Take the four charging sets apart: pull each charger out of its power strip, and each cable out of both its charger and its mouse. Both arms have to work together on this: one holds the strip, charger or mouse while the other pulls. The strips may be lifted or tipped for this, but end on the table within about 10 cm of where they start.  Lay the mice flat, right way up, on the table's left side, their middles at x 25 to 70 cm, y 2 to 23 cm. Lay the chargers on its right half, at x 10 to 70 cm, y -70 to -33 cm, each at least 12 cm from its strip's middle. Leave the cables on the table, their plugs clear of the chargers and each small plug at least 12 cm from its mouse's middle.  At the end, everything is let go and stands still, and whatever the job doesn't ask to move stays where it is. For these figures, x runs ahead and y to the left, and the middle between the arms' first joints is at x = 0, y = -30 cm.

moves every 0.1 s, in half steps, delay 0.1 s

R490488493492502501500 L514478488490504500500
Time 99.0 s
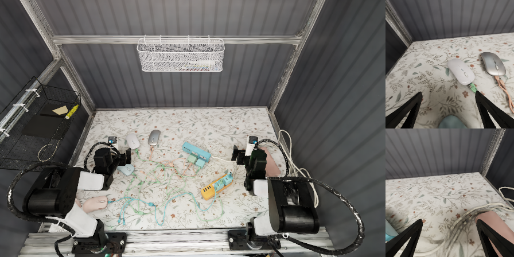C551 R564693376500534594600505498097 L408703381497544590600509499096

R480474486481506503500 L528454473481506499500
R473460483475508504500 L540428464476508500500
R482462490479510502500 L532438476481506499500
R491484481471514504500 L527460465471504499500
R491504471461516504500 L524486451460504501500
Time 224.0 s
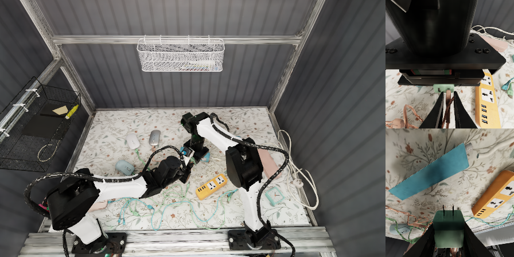C551 R503698361490599490575501434041 L499692353557551565575500434019

R546514547518506481490 L476474454482498512490
R523512526512500486490 L478472458483496510490
R511512512506498492490 L481466465487494508490
R505512503502498494490 L484456467489494505490
R489504485493496503490 L492458477493496500490
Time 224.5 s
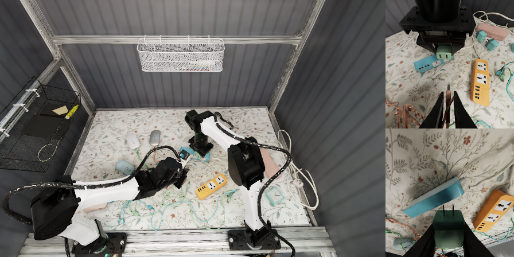C551 R510699369499600500572501431041 L493690344551563559575501434019

R477498470489496509490 L498462489497496498490
R469490461486494512490 L503468495
R472490463486496512490 L507468497501496496490
R473488462484496513490 L510466500502496494490
R476486464484496513490 L512462501503496492490
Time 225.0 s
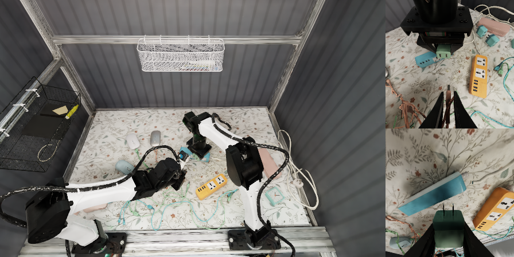C551 R507700366497600497574501432041 L492690343549566557575501434019

R476484464486496512490 L509466501503498492490
R475484466486496512490 L504478501502498494490
R477482467486496512490 L500490500
R477482467486498512490
R479482468486498512490
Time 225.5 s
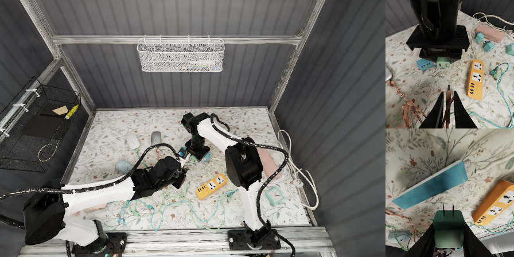C551 R504700363493599492575500434041 L493686343550564559576499435019

R481482472489498512490
R484482477490498510490
R488482479491500509490
R491482481493500507490
R490482483495500507490
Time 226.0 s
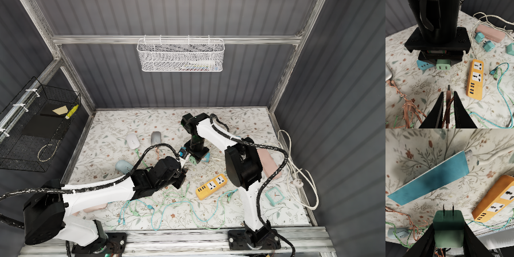C551 R503699361491599489575500434041 L493686343550564559576499435019

R490482483495500507490
R492484487495500507490
R494484491
R498484496
R499486502
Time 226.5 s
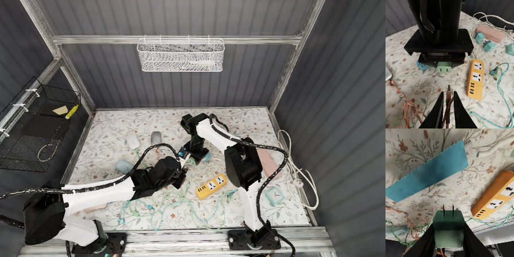C551 R502699359490598485575498434041 L493686343550564559576499435019

R499486504
R498488506
R498490506
R499496504
hold
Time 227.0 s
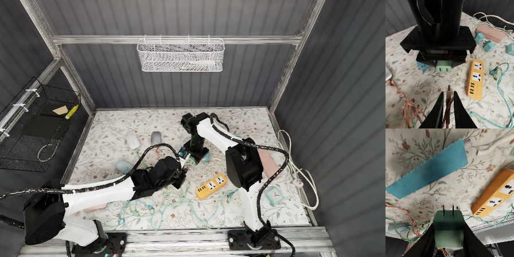C551 R502697359488598487575500434041 L493686343550564559576499435019

hold
hold
R525502520507490497490 L502524501
R549502539513482495490 L500548503499500502490
R562502551517476493490 L499568502
R576502563520472489490 L494594501495500507490
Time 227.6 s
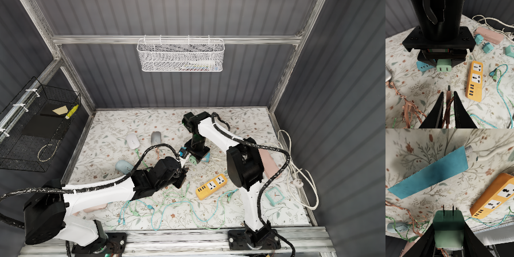C551 R505697362489599489578502438041 L493688343551562559576498435019

R577504564524466487490 L492600501494500508490
R571504562524464487490 L493588503497500505490
R572504565524464487490 L496580502
R575504567524462487490 L496574502497502500490
R573504563524464487490 L496570502
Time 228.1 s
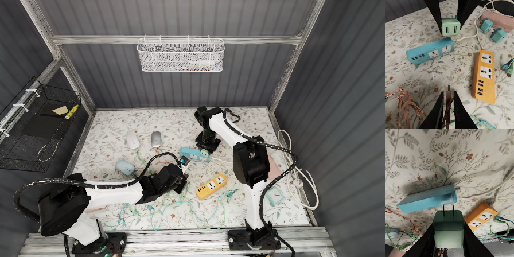C551 R519697372495600498588504452041 L493703343549565558576500435019

R575504567525464486490 L496560502
R575504567525462486490 L492554504
R573506563524464487490 L490548503
R573510566525462486490 L488546504
R575512567525460486490 L487546501
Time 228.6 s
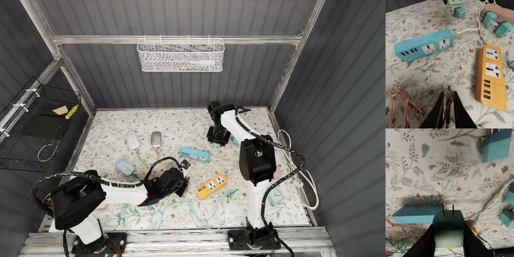C551 R533697383498599510595505470041 L494709343551565557576498435019

R562510561522464486490 L486542500497500505490
R550530562518472488490 L484536499495500507535
R541552563515478489490 L484532499495500507535
R532566559511484491490 L483530500495500507527
R524596549504490491490 L483530500495500507500
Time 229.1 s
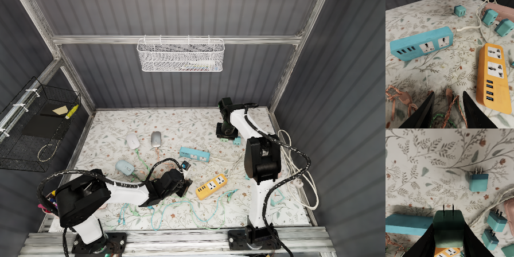C551 R542697393500598522599504485041 L495711343551564557576498435052

R518620537500494493490 L481532499497500508500
R510604524497494493490 L483530496497500508500
R507592517499496494490 L489522495498500506500
R507576517 L496508499
R509574516
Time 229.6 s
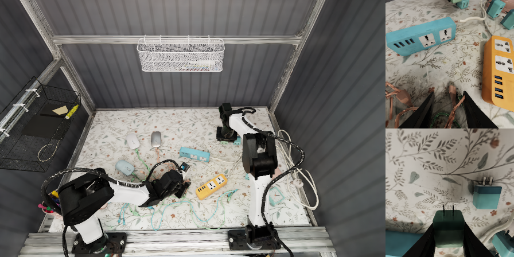C551 R543710396500598521599502488041 L492715343549567556576499435052

R509580511
R509570509 L493470495
R510558507 L490442490
R510544507 L488436489
R511540505498500496520 L489416488
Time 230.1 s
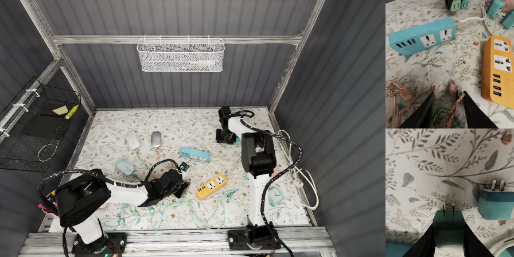C551 R543714397500598522599502488041 L492712342549567556576500435052

R510542502498500496520 L489414485
R510542502496500495518 L492428487
R510540500 L483420496499496502500
R508528496 L470420501496494502500
R505512496 L455436512490486503500
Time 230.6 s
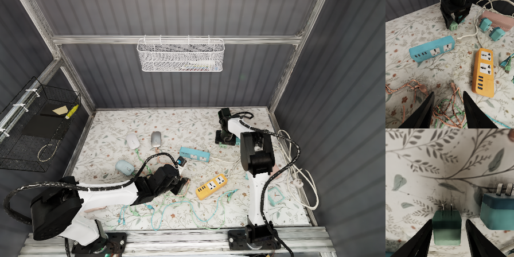C551 R544719398502598521599501488059 L489697341549566557576499435052

L448448525489476502500
R502474497 L439474538484470501506
R502446494 L434494542482466502506
R499418484 L437496541483468500507
R494390481 L450490536486472500500
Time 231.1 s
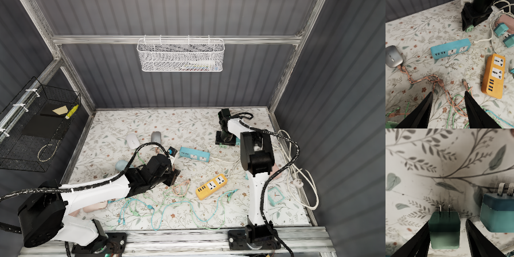C551 R544719397503598520599500488059 L478693348539570559585498447059

R489366480506500502500 L461488531487476498500
R489378488509500504500 L476490520490484498500
R469390481514496505500 L470496525490480498500
R449406472517488507500 L462500530487478498500
R443422470514486508500 L465496532487478498500
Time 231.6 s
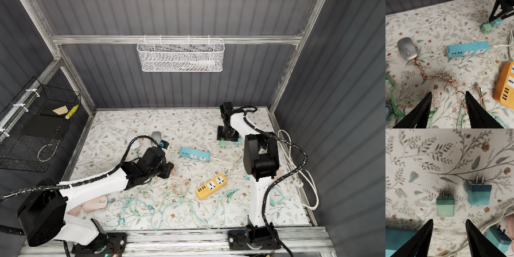C551 R543704394502597523599500490059 L469694355529575560592495461061

R427436468519482511500 L463494535488476496506
R417448476527480514500 L463494532488476496506
R414460476527478514500 L463496532487478498500
R403456486532474517494 L460496533487476498500
R397450497537474521494 L460496533487476498500
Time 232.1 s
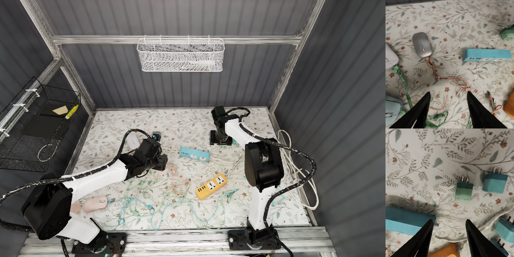C551 R532701386498596529600502501058 L462695363521578559596493475067

R402450497537476521500 L462496530488478499500
R397448497538474522500 L458498532488476499506
R393446496538472522500 L458498532487476498506
R399448495537474521500 L459498530487476498500
R396444495537472524494 L458498532487476498500
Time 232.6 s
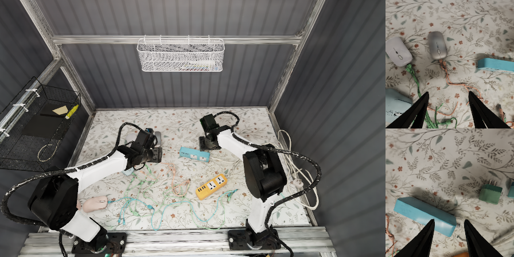C551 R515700382486589543598507519054 L452697371511582556599493491072

R394444494539472525494 L458498532487476498500
R400442493537474524500 L461498529487476498500
R395440493537472524500 L459498530486474500505
R391438492539472525500 L458498529486474500505
R395438493537474524500 L459498527486476500500
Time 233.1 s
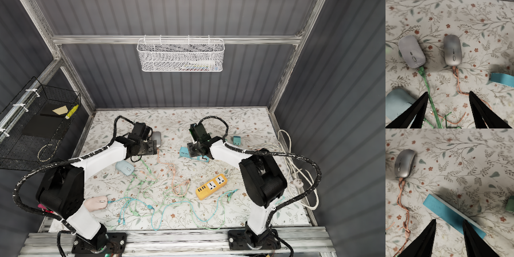C551 R499700378472580552593509536049 L444698379503585552600492506077

R393436489539472525495 L454500527486474500500
R392434490539472525495 L453502526486474500500
R401436492537474524500 L458502525486474500500
R399438491537474524500 L456502525486474500506
R397444487537474524500 L453502526484474501506
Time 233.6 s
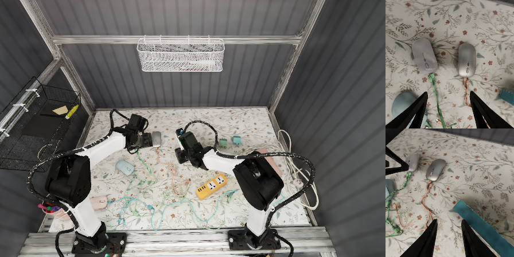C551 R482697373456568558584509553045 L435699387496588547598493521079

R403452486534474521500 L455500522484474501500
R399460483533474519494 L452502523484472501500
R402462483533474519494 L455502520484474501500
R407460483532476520500 L456502518484474501500
R429460490525482517500 L465500508486480502500
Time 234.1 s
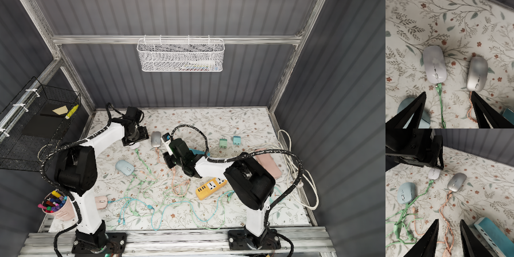C551 R467695369443556560575506566039 L428700394491591541594494534082

R440458492523484516500 L470500501488482504506
R444458493520486517500 L474498499488484504506
R442462489519484515500 L474498502489484505500
R443464487517486514500 L473498503489484505500
R449462489514486515500 L475498497489486505500
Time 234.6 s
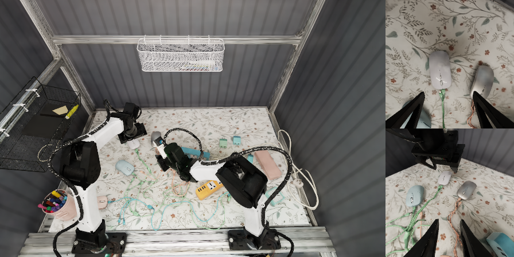C551 R459695367436548560569501572039 L423701398488593536591495542088

R451456493514488515500 L478498497492488504500
R455456495514488515500 L479496495492488504500
R453454494514488515500 L481496496492488504500
R451454493513488516500 L481496499492488504500
R453452494513488516500 L483496496492490504500
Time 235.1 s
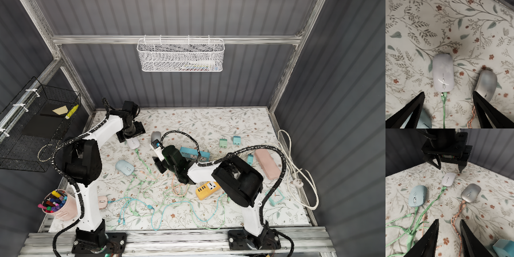C551 R455696366434546560567499575039 L421701400487593534589496545088

R459450496510490517500 L486496492494492505500
R463450496509492516500 L488496489494492505500
R467450499509492516500 L490496490495492504500
R468452497507492515500 L490496490495494504500
R468454497508492513500 L491494491495494504500
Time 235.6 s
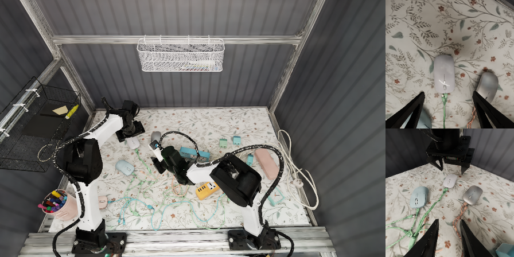C551 R454695366433544560566498575039 L420701400486594532588497547088

R468454497508492513500 L493496493495494504500
R472460498506494512500 L495498494
R483474496504496508500 L496500495
R492490497 L498502496
hold
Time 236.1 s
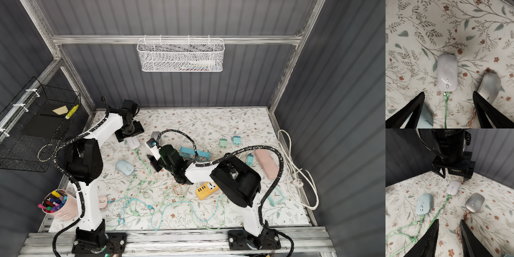C551 R450690366429538559564499577039 L419701399484594530587500549088

hold
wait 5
L495528511502500501495
L488556521502500501495
L485562521
L481574521500500500495
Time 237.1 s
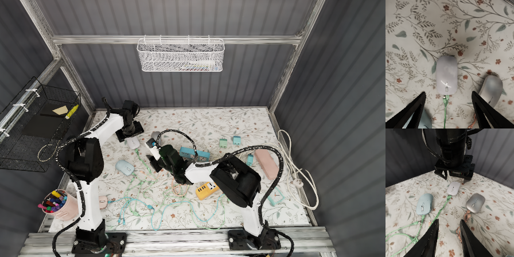C551 R450690366429538559564499577039 L418705401483594530586499550083

L481578521502502501495
L485568521
L490562518
L498538510
L501520506
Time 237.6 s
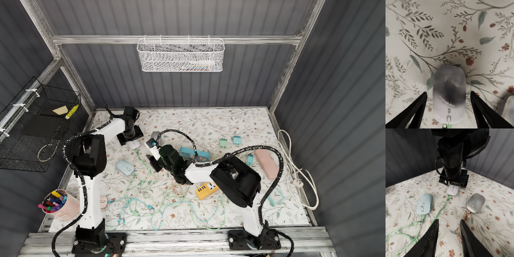C551 R450690366429538559564499577039 L415717404482594530586500551079

L502510501
L502510497
L502510494
L500510493
L501506496
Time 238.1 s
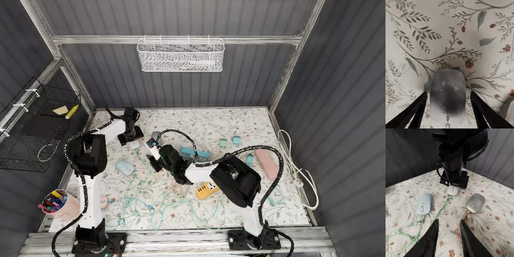C551 R450690366429538559564499577039 L415718405483594531586500550079

hold
L502498501500500500460
L502498501498500499460
L501498498498500499460
L503498500498500499460
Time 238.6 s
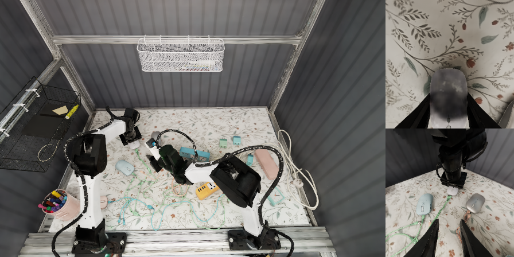C551 R450690366429538559564499577039 L415719405483593531587500550057

L503498500498500499460
L500498500498500499460
L505472489
L510446478
L509442472493490493490
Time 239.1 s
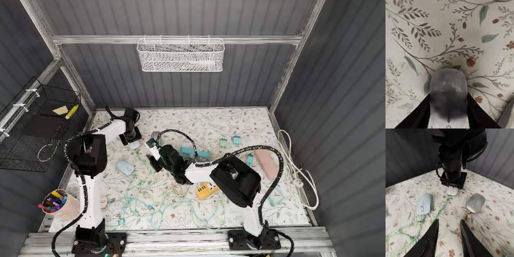C551 R450690366429538559564499577039 L415719404483594530587500550057

L511436471486480485490
R479490517 L509438477485474480490
R455478532 L508448479483470479490
R444476541497498500500 L500476468479472481490
R446498538 L498496462474472482490
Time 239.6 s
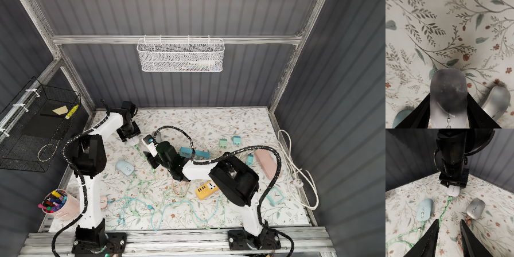C551 R445684369428535560564499577039 L416709402489597523582496558057

R457526531493498493500 L500506458471472482490
R464542526491498491500 L502504465475474483490
R473542518491498491500 L503498471480478486490
R481540513493498493500 L504494473484480489490
R484534513495500494500 L503494478485482490490
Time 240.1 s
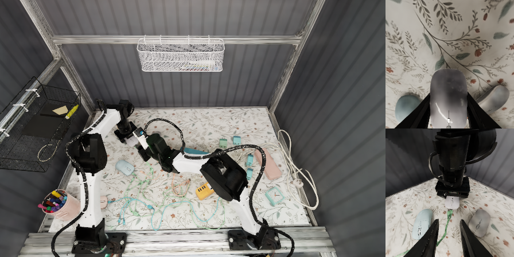C551 R436684376428536559563499577039 L416709398496600508572497569057

R485532511 L504496481485484490490
R488534511 L502498480487486491490
R489536509 L501498481487486491490
R489534509 L502496480489486492490
R489532509 L501496484489486492490
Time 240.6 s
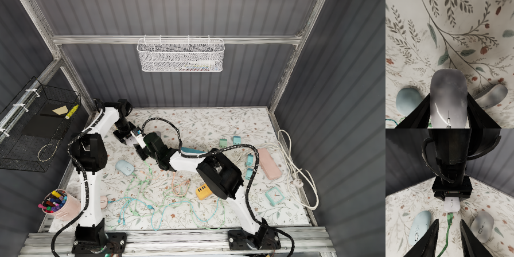C551 R433686378428537559563499577039 L416708396501600502567497574057

R493528507 L501496484489490495490
R497526505 L502498487491492496490
R499524502 L502500487494494498490
R500522500 L502500487494494498490
R500522500 L501498488496496499490
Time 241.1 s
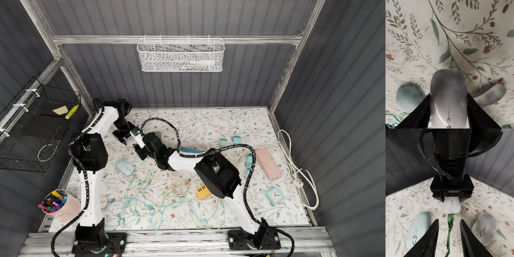C551 R432687379428537559563499577039 L416708395504600500565498576057

R500522500 L500498490
R500520500 L500498493
R500514500 L501500496
R500506500
hold
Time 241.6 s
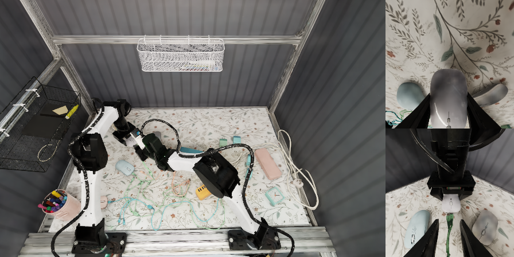C551 R432690379429539559563499577039 L416708394504600498563499577057

hold
hold
R488522514
R476542524
R474554526
R481552521
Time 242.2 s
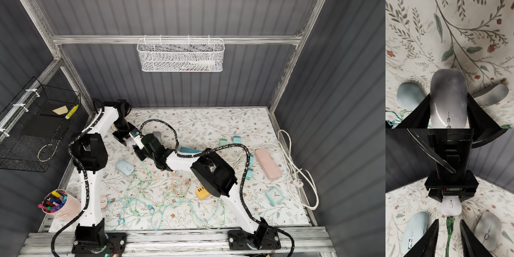C551 R429695381429539558563499578039 L416708394504600498563499577057

R492526511
R495496511 L499496502
R499482509505500503500 L499496502
R499480509505500503500 L499496502
R500484507
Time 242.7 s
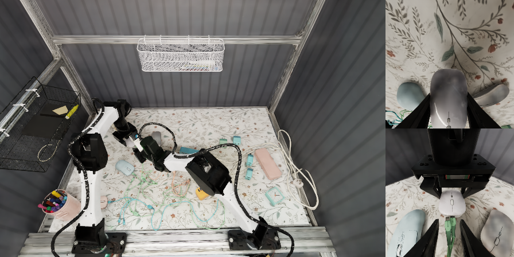C551 R428700382429541558563499578039 L416708394504600497563500577057

R500488507
R499488504
R498488503 L500496503
R499490502
R499492502
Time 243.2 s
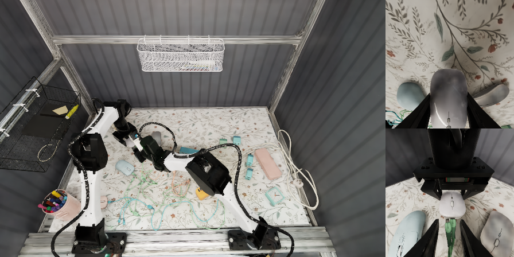C551 R428699382429540558563499578039 L416708394504600497563500577057

R499494502
R500494500
R502496501502500501461
R502498501502502501461
R500498500500500500482
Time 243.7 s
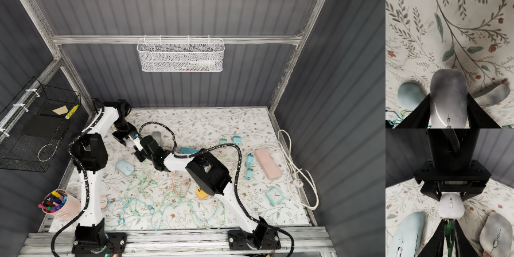C551 R428699383430539559564498577014 L415708394503600497562500578057

R500500497500498500487 L505498503
R500500497499498502487 L505498503
R498500496499498502487 L503498502
R505490489 L496498509503502502490
R515480481 L487500515507500505490
R522472476500498503490 L482502519508500506490
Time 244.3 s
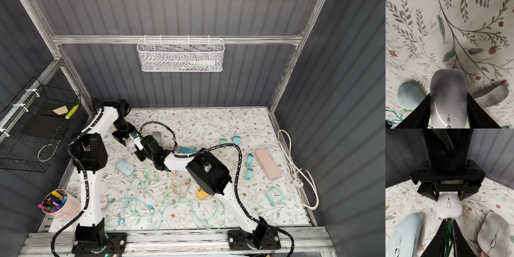C551 R428698383429538560564498577014 L416708394504600497562500578057

R525470471 L477504526510500510490
R520470475 L474506526510498510490
R511474484 L471506524510494510490
R507476490 L470508523508494510490
R506478492 L466510520508492510490
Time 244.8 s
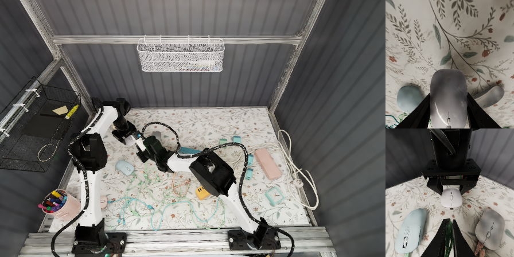C551 R431696380428539558563499578013 L414707397502600502564497577057

R506480492 L467510519508492510490
R505480493 L467512519506492512490
R502486497 L469514517506492512490
L472514515505492511490
R502506501 L478514511504494508490
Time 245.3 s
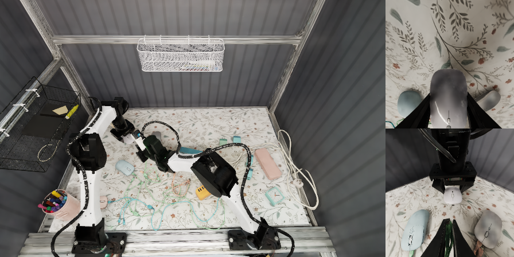C551 R431692379428537558562499578013 L411707400498600506563496578057

R502508501 L480516508501494506490
R502508501 L482516505501494506490
R502508501 L482516502498494506490
R502508501 L483516503498494506490
R502508501 L484516501499494504490
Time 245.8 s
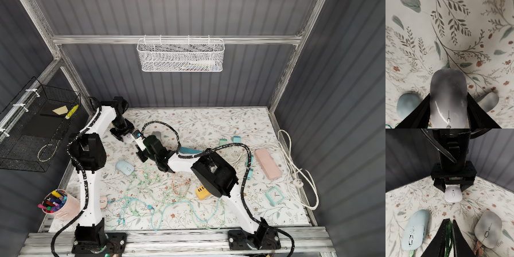C551 R432693379428537558562499578013 L410707401497600508563496578057

R502508501 L490516500498494503490
R502508501 L494516498
R502506501 L499514494
R500506500 L501512496
R500506500 L501508496
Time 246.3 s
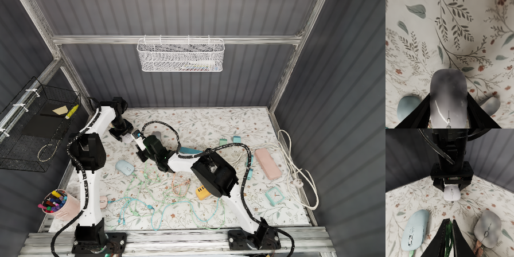C551 R432693379428537558563499578013 L408708401495600508561497579057

R500506500 L502502497
R500506500
R500506500
R500506500
R500506500
R500506500
R500504500
R500504500
R500504500
hold
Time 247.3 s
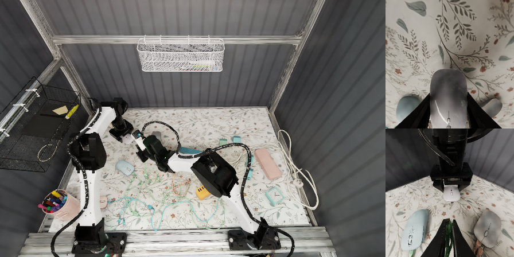C551 R432693379428538558563499578013 L408709401495600507561498579057

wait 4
R507532493491500489490 L482498526509510509490
R515560486482500477490 L463498550515518518490
R515558489482500477490 L462498551515518518490
R516564487478500475490 L448496564520520521490
R515564486477502474490 L440492572523524526490
